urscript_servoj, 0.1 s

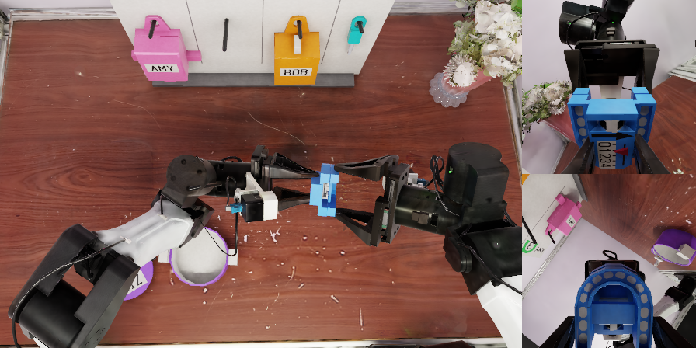R joints 9 70 52 -25 -54 104, 289 -129 225, 32 85 -41, -83 4 -56, 66. L joints -35 118 58 74 62 23, 302 -83 207, -12 -98 12, -82 3 -57, 33. Camera 159 2 859, 24 -1 -97, -2 -100 1
servoj([0.1652, 1.2241, 0.9071, -0.4436, -0.9369, 1.8159]) # right
rq_move(79) # right
servoj([-0.6027, 2.0586, 1.0143, 1.2992, 1.0787, 0.4033]) # left
rq_move(166) # left

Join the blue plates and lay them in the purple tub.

servoj([0.1627, 1.2189, 0.9092, -0.4368, -0.9468, 1.8164]) # right
rq_move(87) # right
servoj([-0.6028, 2.0532, 1.0129, 1.2912, 1.0855, 0.4006]) # left
rq_move(255) # left
